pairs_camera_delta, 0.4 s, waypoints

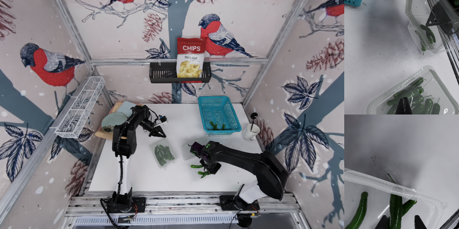R 231 319 827, 27 59 76, 66 46 -59, 27. L -51 137 892, 80 57 20, -9 44 -89, 0. Camera 898, 0 -64 -77

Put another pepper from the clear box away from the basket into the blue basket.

R: position x=+6 y=+23 z=+33 rotation rx=-0.4 ry=-0.5 rz=+0.4 grip=-1 | L: position x=+0 y=+0 z=+0 rotation rx=+0.1 ry=+0.0 rz=+0.1
